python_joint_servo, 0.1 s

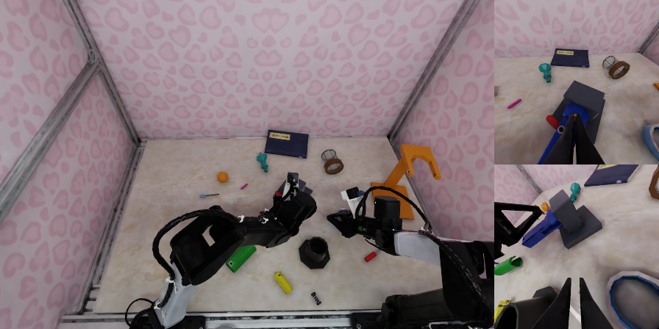R joints -1 83 24 14 -41 -3, 311 -201 66, 54 64 -54, 48 -76 -43, 12. L joints -55 117 69 18 -39 -24, 388 -65 110, 90 -18 -41, -17 -98 5, 4. Camera -108 85 871, 63 -1 -78, -1 -100 0
right.servo_j([-0.026, 1.445, 0.421, 0.244, -0.717, -0.048])
right.gripper.move(0.012)
left.servo_j([-0.965, 2.049, 1.206, 0.310, -0.688, -0.413])
left.gripper.move(0.004)

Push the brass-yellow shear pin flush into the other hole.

left.servo_j([-0.968, 2.053, 1.196, 0.292, -0.722, -0.415])
left.gripper.move(0.000)
